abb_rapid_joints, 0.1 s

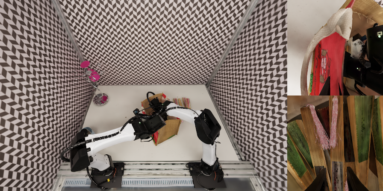R joints 43 114 85 -52 1 36, 301 -25 54, 12 10 -99, 13 -99 -9, 34. L joints -65 81 67 -46 -36 -94, 236 45 193, 69 -10 -71, 42 -75 52, 12. Camera -114 70 872, 64 1 -77, 0 -100 -1
T_ROB_R: MoveAbsJ [43.0,113.8,85.1,-51.6,0.5,35.7], vmax, fine, tool0;
T_ROB_R: g_MoveTo 34.2;
T_ROB_L: MoveAbsJ [-64.9,81.0,67.0,-46.3,-36.5,-93.6], vmax, fine, tool0;
T_ROB_L: g_MoveTo 12.2;

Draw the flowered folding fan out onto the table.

T_ROB_R: MoveAbsJ [43.0,114.4,84.0,-50.3,0.7,35.5], vmax, fine, tool0;
T_ROB_R: g_MoveTo 33.4;
T_ROB_L: g_MoveTo 0.0;
